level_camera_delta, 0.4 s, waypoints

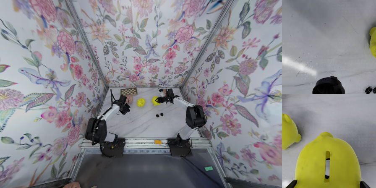R 210 756 556, -47 74 48, 85 23 48, 75. L -140 774 423, 26 92 28, 67 -38 64, 1. Camera 885, 0 76 65, 100 0 0

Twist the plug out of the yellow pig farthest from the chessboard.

R497529505519500481463 L493551499470479522499
